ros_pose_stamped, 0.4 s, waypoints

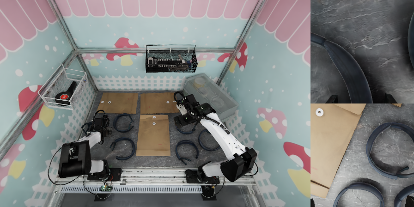R 273 -174 221, 34 16 -93, 43 -90 1, 93. L 290 371 23, 52 20 -83, 10 -98 -18, 48. Camera -151 -6 914, 63 1 -78, 2 -100 1
right_pose: {position: {x: 0.2731, y: -0.1740, z: 0.2205}, orientation: {x: -0.958, y: -0.215, z: -0.187, w: 0.039}}
right_gripper: {position: 0.0928}
left_pose: {position: {x: 0.2898, y: 0.3708, z: 0.0225}, orientation: {x: -0.956, y: -0.023, z: -0.276, w: 0.099}}
left_gripper: {position: 0.0481}

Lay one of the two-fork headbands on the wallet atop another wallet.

right_pose: {position: {x: 0.2735, y: -0.1748, z: 0.2204}, orientation: {x: -0.958, y: -0.215, z: -0.188, w: 0.040}}
left_pose: {position: {x: 0.2901, y: 0.3710, z: 0.0228}, orientation: {x: -0.954, y: -0.025, z: -0.282, w: 0.097}}
left_gripper: {position: 0.0433}
